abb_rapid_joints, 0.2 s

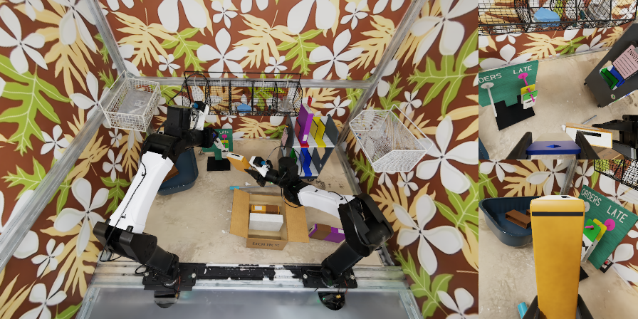R joints 30 94 52 30 -27 -23, 376 5 204, 51 83 -22, 85 -45 28, 25. L joints -15 87 103 -48 14 -8, 402 148 374, 71 -45 -53, -39 -89 24, 35. Camera -130 44 880, 63 0 -77, 1 -100 1
T_ROB_R: MoveAbsJ [30.2,94.4,51.6,29.7,-27.1,-23.1], vmax, fine, tool0;
T_ROB_R: g_MoveTo 24.9;
T_ROB_L: MoveAbsJ [-15.5,87.0,102.8,-48.0,14.4,-8.0], vmax, fine, tool0;
T_ROB_L: g_MoveTo 35.4;

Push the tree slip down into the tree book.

T_ROB_R: g_MoveTo 0.0;
T_ROB_L: MoveAbsJ [-19.0,82.7,98.3,-43.3,16.7,-8.6], vmax, fine, tool0;
T_ROB_L: g_MoveTo 30.5;
